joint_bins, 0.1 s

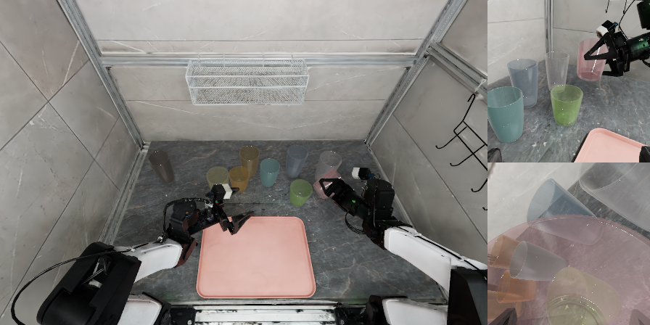R joints 1 75 30 19 -22 43, 379 -237 155, 82 38 -42, -6 -68 -73, 76. L joints -22 83 21 57 41 0, 293 67 200, 46 -89 -5, -88 -46 5, 92. Camera -46 64 800, 64 0 -77, 0 -100 0

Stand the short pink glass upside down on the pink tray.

136 126 126 132 130 139 96 128 129 128 129 129 127 254
